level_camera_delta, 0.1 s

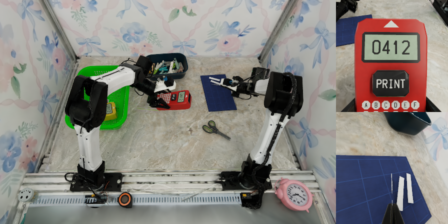R 310 803 680, -69 49 54, 24 -55 80, 0. L 11 713 515, 78 61 -14, -16 -2 -99, 71. Camera 842, 1 84 53, 100 -1 0

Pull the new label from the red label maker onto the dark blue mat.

R503501503501501499500 L500500500500500500489
